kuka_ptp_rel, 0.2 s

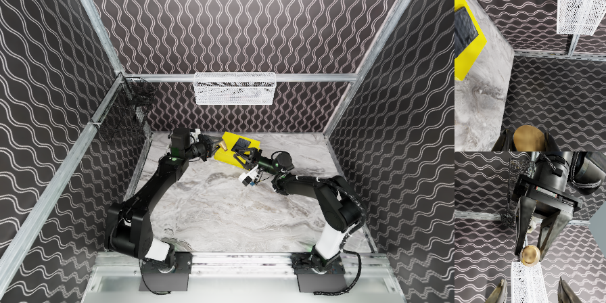R joints 29 103 52 67 -43 -88, 360 20 282, 30 93 20, -20 -14 97, 44. L joints -14 84 65 1 38 -79, 406 97 301, 58 -77 -26, 17 -20 97, 30. Camera -125 58 902, 62 1 -78, 1 -100 0

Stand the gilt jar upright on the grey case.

R: PTP_REL {A1 0.06, A2 0.02, A3 0.01, A4 0.03, A5 0.07, A6 -0.01}
R: GRIP(44.5)
L: PTP_REL {A1 -0.05, A2 -0.06, A3 0.00, A4 0.02, A5 -0.20, A6 0.20}
L: GRIP(18.7)
